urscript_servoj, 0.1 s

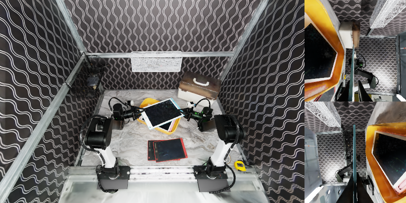R joints 2 108 37 73 -67 96, 373 -137 167, 36 93 1, -5 3 -100, 5. L joints -4 102 40 57 69 -87, 366 123 181, 29 -96 -5, 4 -4 100, 16. Camera -133 59 897, 63 0 -77, 0 -100 -1
servoj([0.0350, 1.8844, 0.6535, 1.2815, -1.1729, 1.6668]) # right
rq_move(241) # right
servoj([-0.0735, 1.7853, 0.7048, 0.9882, 1.2076, -1.5132]) # left
rq_move(210) # left

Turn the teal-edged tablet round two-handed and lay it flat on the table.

servoj([0.0340, 1.8885, 0.6511, 1.2871, -1.1767, 1.6619]) # right
rq_move(255) # right
servoj([-0.0638, 1.7671, 0.6892, 0.9928, 1.1998, -1.5135]) # left
rq_move(100) # left
